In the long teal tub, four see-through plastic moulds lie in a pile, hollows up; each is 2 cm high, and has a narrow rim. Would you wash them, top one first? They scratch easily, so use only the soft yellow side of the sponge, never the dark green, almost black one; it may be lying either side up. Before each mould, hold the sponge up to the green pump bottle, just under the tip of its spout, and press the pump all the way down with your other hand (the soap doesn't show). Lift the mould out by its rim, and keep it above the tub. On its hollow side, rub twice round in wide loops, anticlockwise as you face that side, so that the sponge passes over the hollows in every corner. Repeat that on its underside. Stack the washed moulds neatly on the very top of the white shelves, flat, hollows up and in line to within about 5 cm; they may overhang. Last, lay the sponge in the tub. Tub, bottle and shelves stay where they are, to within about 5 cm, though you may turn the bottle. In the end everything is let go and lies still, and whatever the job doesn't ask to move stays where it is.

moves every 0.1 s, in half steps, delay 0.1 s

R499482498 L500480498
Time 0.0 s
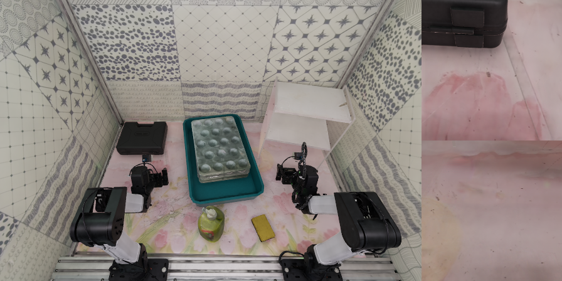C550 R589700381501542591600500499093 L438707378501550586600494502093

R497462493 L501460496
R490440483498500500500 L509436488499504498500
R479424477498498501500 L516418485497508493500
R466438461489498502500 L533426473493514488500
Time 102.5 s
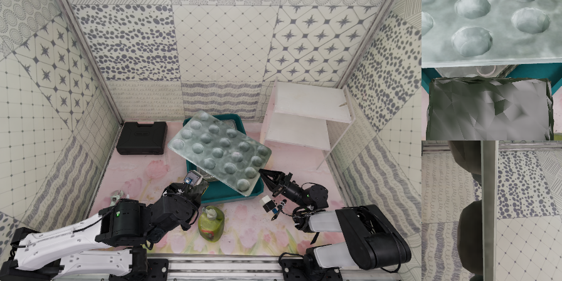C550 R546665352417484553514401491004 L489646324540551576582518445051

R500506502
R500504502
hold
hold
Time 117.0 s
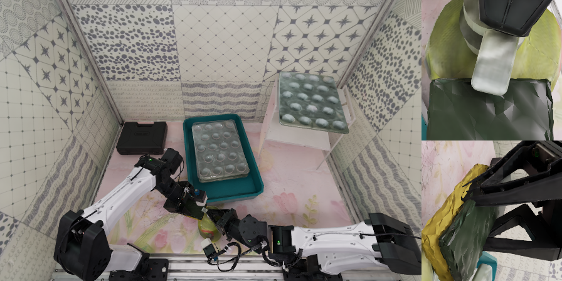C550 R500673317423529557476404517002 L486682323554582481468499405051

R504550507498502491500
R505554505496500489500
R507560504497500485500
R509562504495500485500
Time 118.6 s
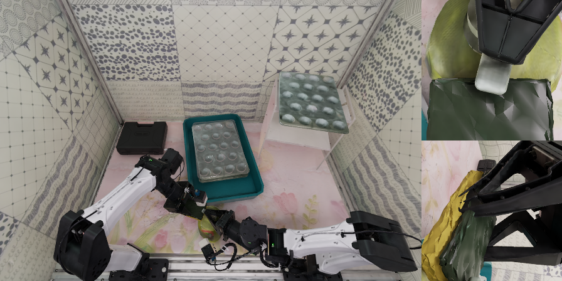C550 R498676318421521558484402515002 L486683323553583482468500405051

R514558501495500476500
R514558501495500476500
R514558501493500476500
R514558501493500476500
R514558501495500476500 L498498501
R514558501495500476500 L493498503
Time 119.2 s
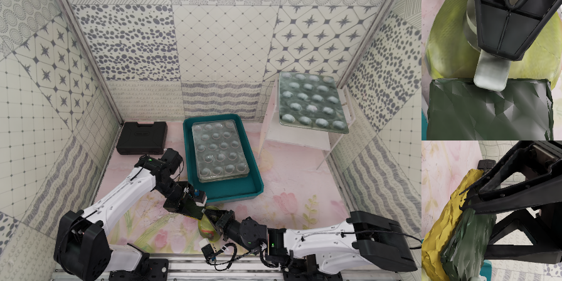C550 R498676318421521558484402515002 L486683323553583482468500405051

R514544501495500476500 L489498504
R514528501495500476500 L488498505
R514504501493500476500 L488498507
R512480501495500478500 L488498507
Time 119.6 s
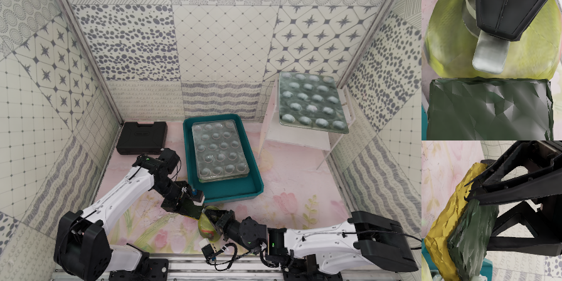C550 R498676318422524557482403515002 L483683323553583482468499405051

R515454499495500485500 L486498509
R517442498497500487500 L483498510
R534446504495506488500 L474490516502496499500
R547442511493510494500 L462482520504492499500
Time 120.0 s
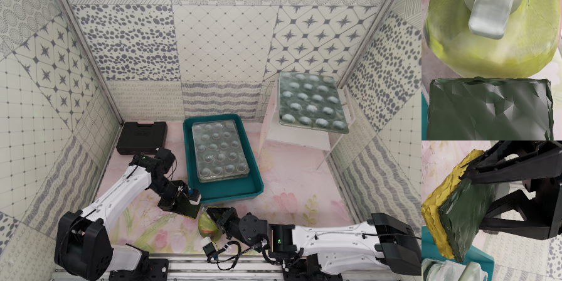C550 R500670317423531557475405517002 L480683324553583482469499405051

R551454537489520495500 L467464517511478498500
R551468563483528494500 L476448513515470497500
R540480581481534495500 L491436502519462498500
R534486582480534497500 L497438497515454497500
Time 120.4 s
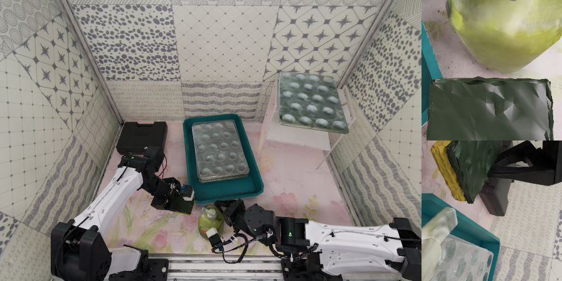C550 R507665323430537562473407524002 L475679326556582492479504402051

R527496576480530497532 L501444496513450497500
R526498574482528498532 L505450497511446496500
R523496569484524500517 L507456497510446494500
R520494564485522503500 L508454502510444492500
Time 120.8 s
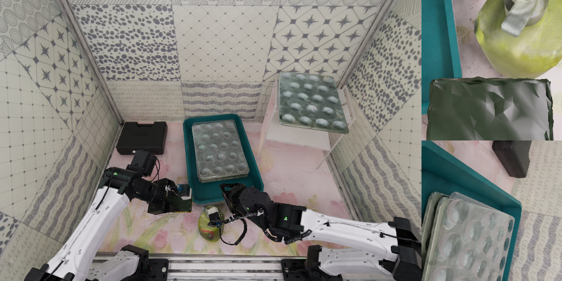C550 R513668336444546569473411538033 L475669322559580511501512401051

R519494560487520503500 L504454507511442488500
R517494559487520501500 L505452512511442486500
R514498561487522501500 L502450519514440485500
R512500562487524501500 L502446527516438483500
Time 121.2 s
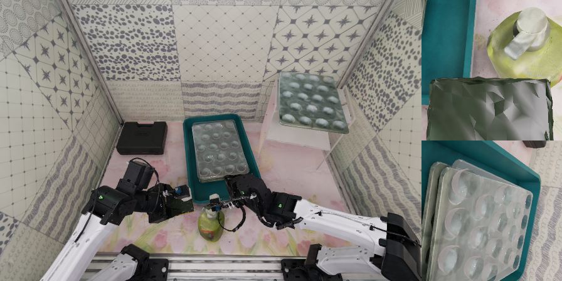C550 R517671346454553571475415547033 L476662318559576527523516404051

R510508564488526499500 L500442537519436482500
R509514566486528497500 L498438545521434480500
R505518567487532495500 L496432552523432479500
R505524567487536493500 L495422556526432475500
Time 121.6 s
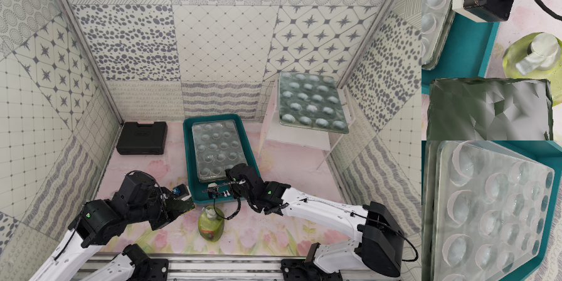C550 R518677356466561571478421557033 L477657316556572542543519412051

R506532563490536491500 L494414558530430470500
R509538558492534490500 L494404560531430466500
R512542546496530493500 L495406556532434462500
R510540537499526496500 L493408554530438462500
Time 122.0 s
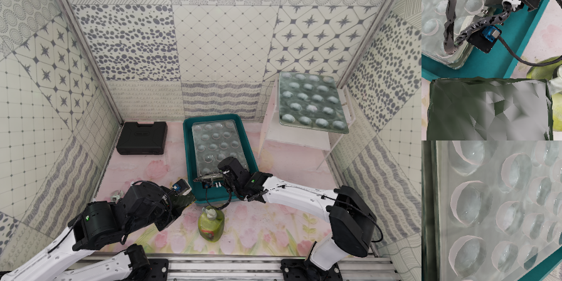C550 R517686364480569570482427566033 L478652319548565558562522424051

R508530527502520499500 L497420547525444463500
R505522524506516501500 L498424543523450464500
R501514523509512504500 L498434536519460470500
R501518521509508506500 L497440532519470474500
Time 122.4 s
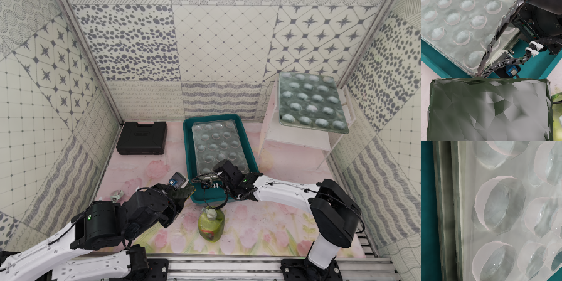C550 R518695366488571569483430569033 L477647322542558570576521438051

R502522517507508504500 L498446526516478477500
R503518515507506504500 L501448521515484479500
R500510516507506504500 L504450519513486480500
R501500515507506504500 L504452517513488480500
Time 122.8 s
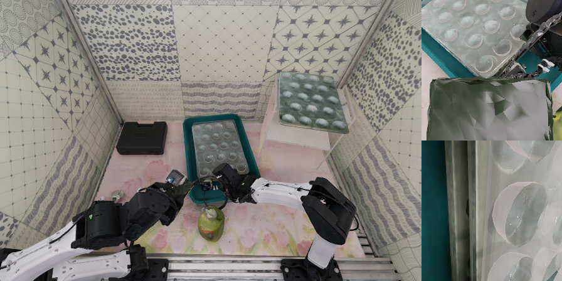C550 R518700366488571569484430569033 L477646323539555574580519444051

R500500516507506504500 L505458515512490484500
R503502515507506504500 L504472511509492490500
R503508513505506503500 L503484507505496495500
R505510514506506501500 L501494504
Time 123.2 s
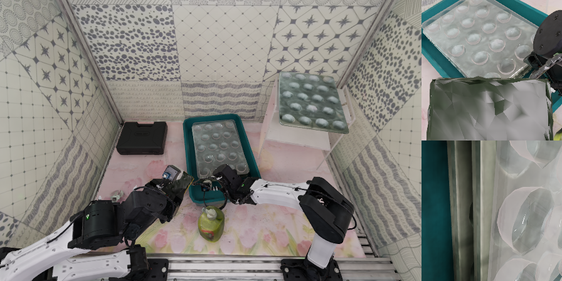C550 R518702367488570570485429569033 L477640325539548578584516448051

R503504515505506503500
R503498515505506503500
R503492515505506503500 L500504500
R503490513505506503500 L500504500
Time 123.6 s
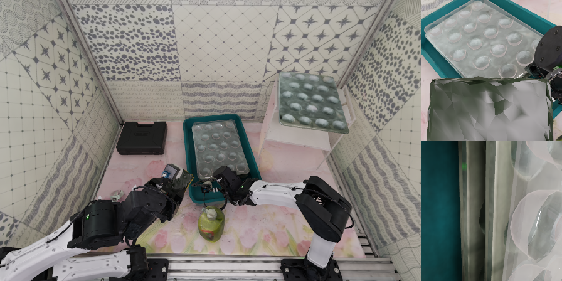C550 R518704367488570570485429569033 L477639325539547579585515449051

R503492513506506501500 L500504498
R505492512504506501500 L500504498
R504494511504506501500 L500504498
R502494509 L500504498
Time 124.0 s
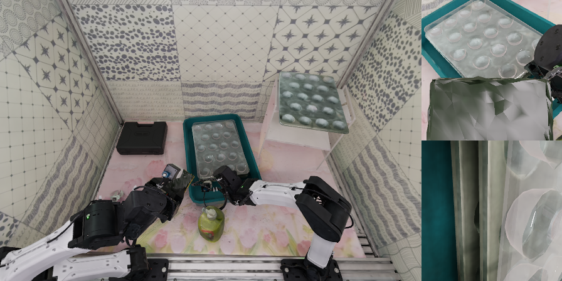C550 R518704367488569571486428568033 L477639325539547579585516449051

R501494506 L500504498
R497492503 L500504498
R497492503
R495492503 L500504498
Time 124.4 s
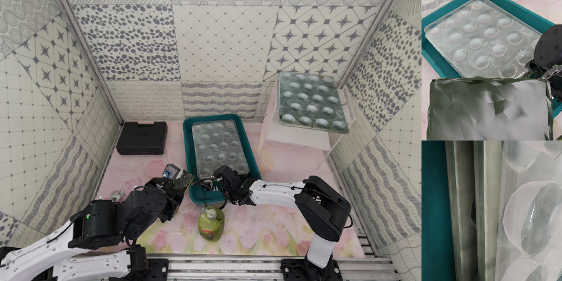C550 R519704368490569572487428568033 L477639325539547579585516449051

R495494503
R495494503
R498496501
hold
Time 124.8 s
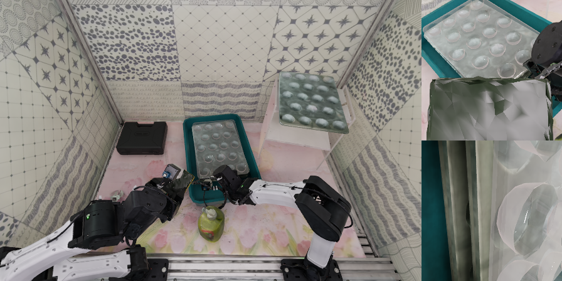C550 R518703368489569572487427567033 L477640325539547579584516448051

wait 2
R495500503
R490500508500504500500
R487502511
R489506510499508498500
R498512501497506497500
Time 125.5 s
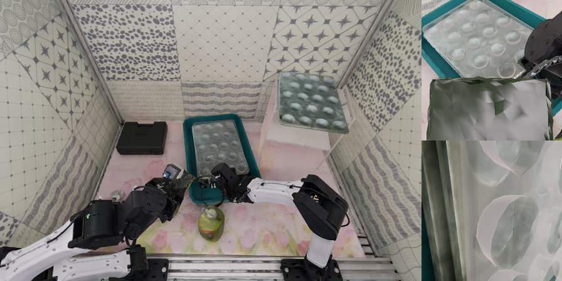C550 R516702371489567573490426566033 L477640325539548579584516448051

R502514500497504495500
R505518503495502495500
R503516503495502495500
R503516505497500495500
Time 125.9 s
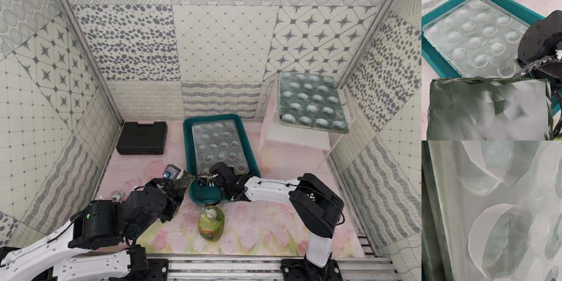C550 R515703372490567573491426567033 L477640325539548579584516448051

R504516507
R505516503
R503512503
R500508500
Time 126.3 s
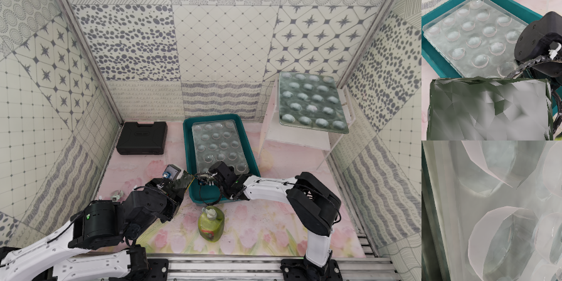C550 R515704373492568573491426567033 L477640325539548579584516448051

R500506498
R500506498
R500506498
R500504498
R500504498
R500504498
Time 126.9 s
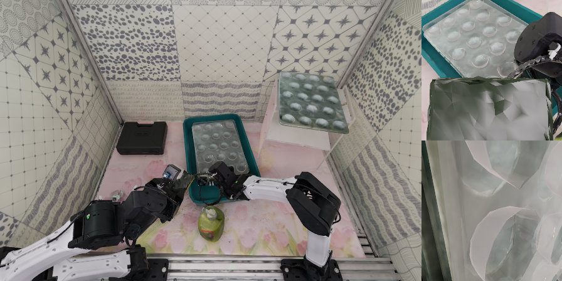C550 R516704373492568573491427567033 L477640325539548579584516448051

R500504500
hold
hold
hold
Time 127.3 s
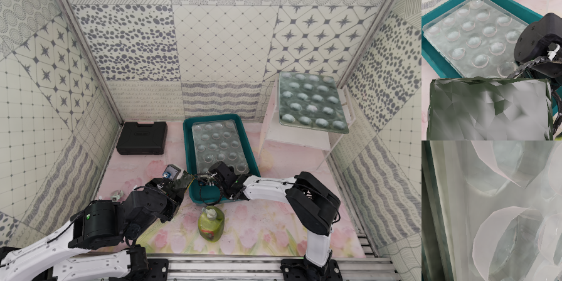C550 R516705373492568573490427567033 L477640325539548579584516448051

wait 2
R499502496500500500496
R499504494
R499504494500500500468
R499504494500502500470
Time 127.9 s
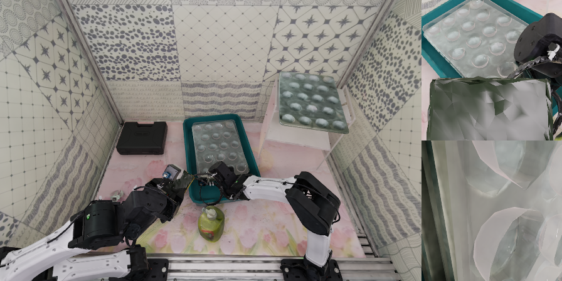C550 R516705374492568573490427567024 L477640325539548579584516448051

R502494490502502499483
R507488481503500497484
R509468480513500499484
R510450476521500499490
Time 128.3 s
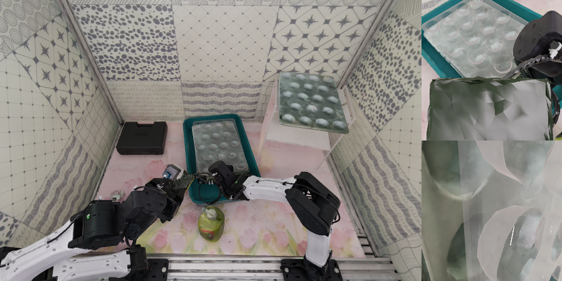C550 R515702375492564577492423563016 L477640325539548579584516448051

R512440476531498501490
R509438480536498502487
R508444485541498501489
R502442490543500502490
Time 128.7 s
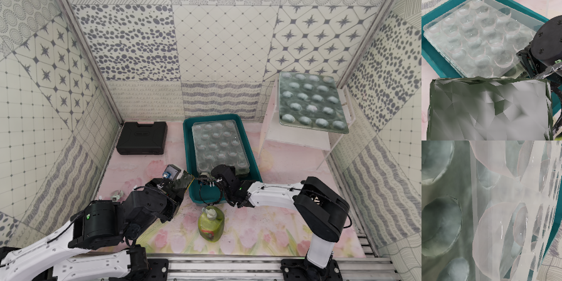C550 R516694373491551586493414550010 L477640325539548579584516448051

R508426492534492502492 L522498511
R514408491526482502493 L542498522
R526412488525470500494 L556498532
R527414488528462504494 L562496533
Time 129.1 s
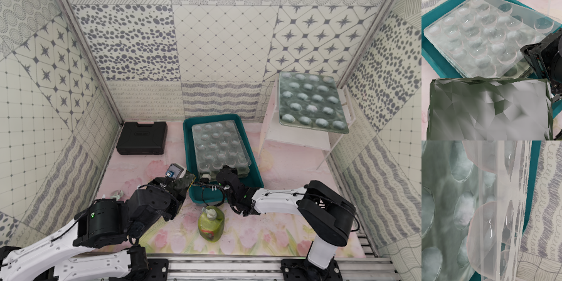C550 R517689372486540591489408538007 L480641327537549579584517449051

R533424489533460508494 L555488529502502492500
R526430486537456509494 L549482526502502490500
R519426480543454510494 L546480523504502491500
R516418477548454513494 L546476523504502491500
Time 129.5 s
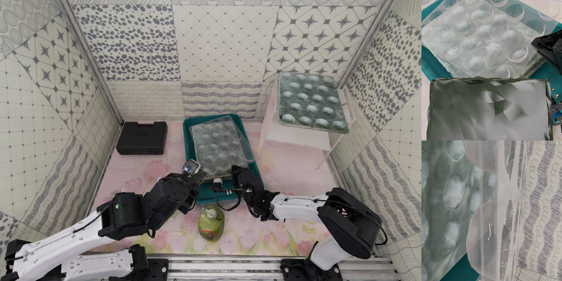C550 R526686370471534590480406529007 L487644331536552578584519449051

R517408473552454514494 L544470523505502489500
R519402470554454515494 L544464525505500487500
R518398465556452515494 L545460525505500487500
R519398461556452513494 L549462526505502489500
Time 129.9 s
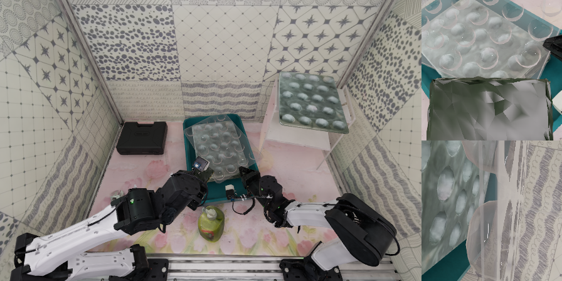C550 R533684367455522586476404512007 L493644334535552578584520449051

R518402457555452513494 L549464526505502489500
R518406451553450512494 L547468526504502491500
R517408446553450510494 L545474527504502491500
R514414442552452508494 L543478529505502489500
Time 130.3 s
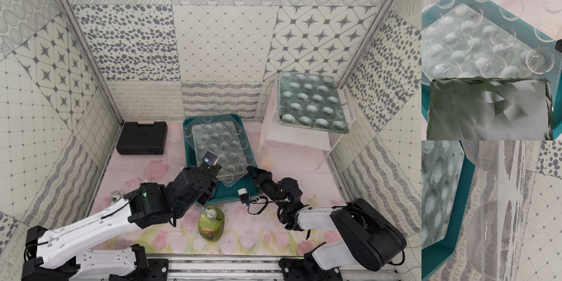C550 R540679365439508579479403493007 L499644338536552578584519449051

R502422447543460508494 L532480522505502489500
R498430446540464505494 L528482519505502489500
R501436451536470504495 L524486518504502491500
R509444455534474504495 L524492520504502493500
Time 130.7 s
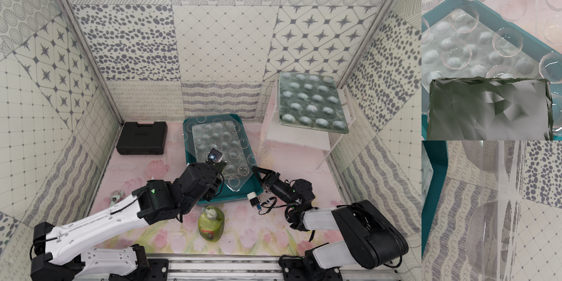C550 R543674361427497568483404478006 L503644340537551578584518449051

R507452461530480503495 L521496515503502495500
R505456462528482503495 L518500512503502495500
R504464464524484502495 L516506512
R506468466523486499495 L513510513
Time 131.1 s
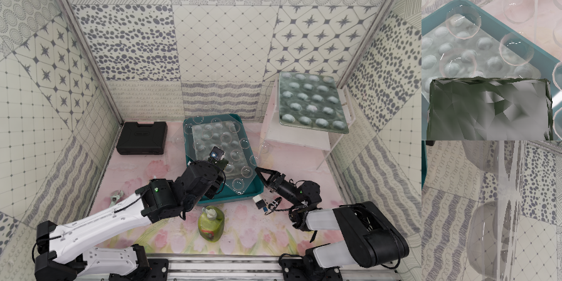C550 R545670357421490561486406467006 L504644342537550578584518449051

R507472469521488499495 L513510513
R507476471518490500495 L513508513
R504478474516492502495 L514504510
R501480480512494501495 L513500507
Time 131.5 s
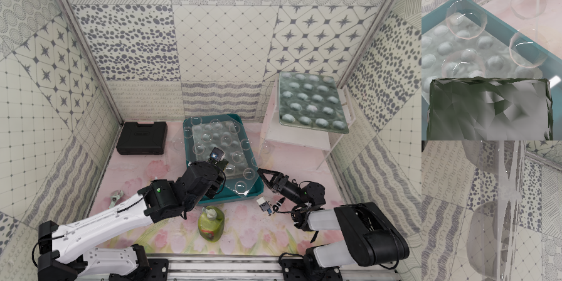C550 R546668355418487556488409461006 L504646343537550578584518449051

R499484485510496502495 L513496505
R501486488506498501495 L511496505
R502486490506500501495 L511498505
R502488492506502501495 L511498505
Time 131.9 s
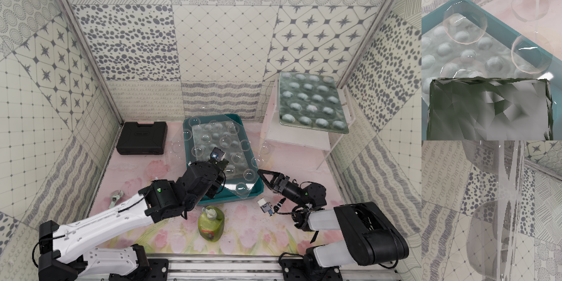C550 R546667353417486554488410459006 L505646344538549578584517449051

R502488492 L509498504
R501490494 L505498503
R500492498 L501496502
R502494500
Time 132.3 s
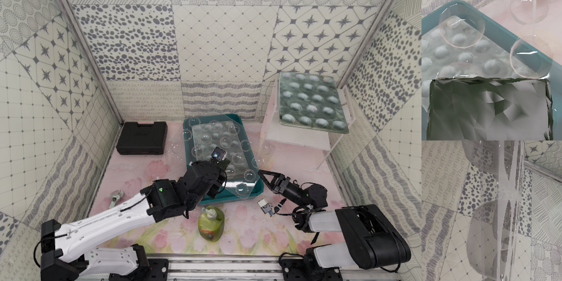C550 R546666352417485553489410457006 L506646344539549578584517448051

hold
hold
hold
hold
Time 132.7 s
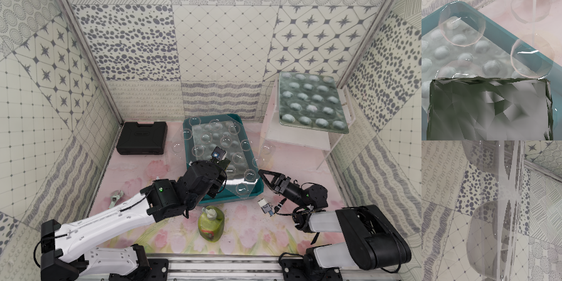C550 R546666352417485554489411457006 L506646344539549578584517448051

hold
hold
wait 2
L507494522501496502500
L512488546504494507500
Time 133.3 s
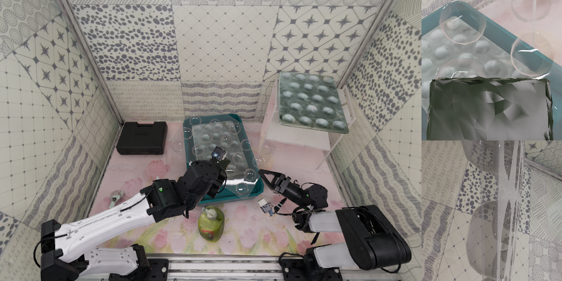C550 R546666353417485554488410457006 L506646344538549578584517448051

L519478566508492510500
L524468573512492509500
L525462576515494508500
L524462580515492508500
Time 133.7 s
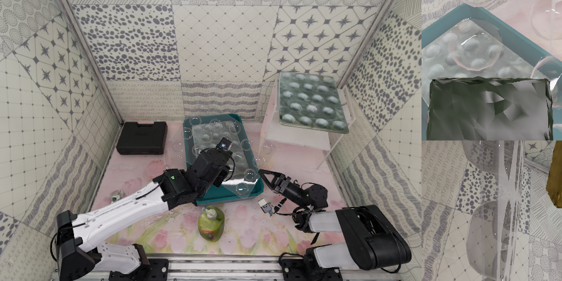C550 R546666353417485554488411457006 L509646354532550581585523452051

L520474581513494505500
L518486580512494503500
L511514568505500497500
L511530558500504492500
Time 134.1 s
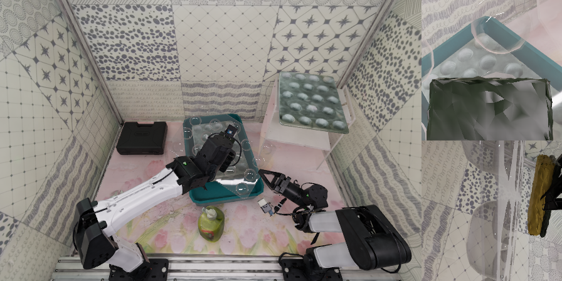C550 R546666353417485554488411457006 L511646368526548584586529457051

L510544545495510485500
L510562537492512482500
L511576531490514483500
L513574530490514483500
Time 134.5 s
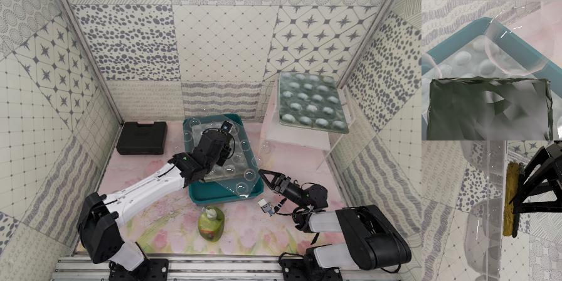C550 R546666353418485555488410457005 L510652376530548583587523455051

L517548516493512486500
R497492497 L515530508496508493500
R495488495506496501500 L526500496497504497500
R495488495506496501498 L535478492
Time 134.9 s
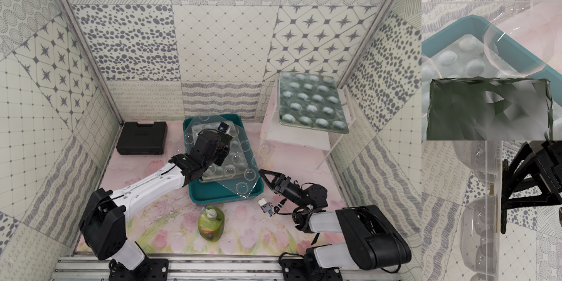C550 R547667354419486557487409460003 L511657379536547580586517452051

R495488495506496501498 L546456488
R495490495506496501498 L551442485
R496494499 L503460486
L454482493493498503500
